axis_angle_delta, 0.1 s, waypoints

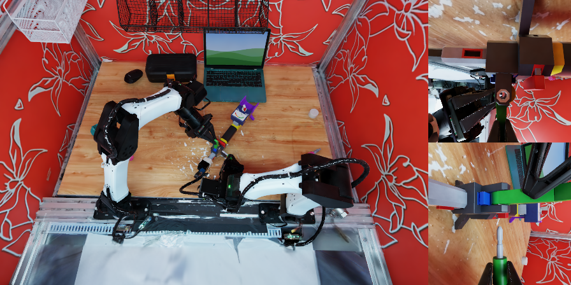R 180 -93 92, 91 -5 -41, 39 -26 89, 12. L 235 -30 123, -45 -65 -61, 83 -55 -3, 8. Camera -154 -33 869, 46 0 -89, 2 -100 1

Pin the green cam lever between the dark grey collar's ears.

right position: 0.0 0.0 0.0; rotation: 0.94 -0.05 -0.34 0.1; gripper: 0.7
left position: 0.0 0.0 0.1; rotation: 0.88 0.41 -0.25 0.5; gripper: 0.3
